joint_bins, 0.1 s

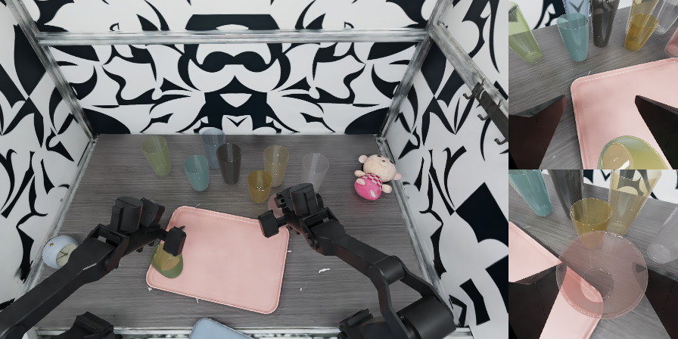R joints 25 81 39 2 0 0, 349 -143 107, 69 33 -65, 43 -90 0, 77. L joints -23 61 34 -14 4 3, 287 172 132, 67 -35 -65, -46 -89 0, 86. Camera -123 -60 888, 62 0 -79, 0 -100 0

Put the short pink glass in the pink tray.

138 122 123 127 129 129 166 130 150 145 134 126 127 255
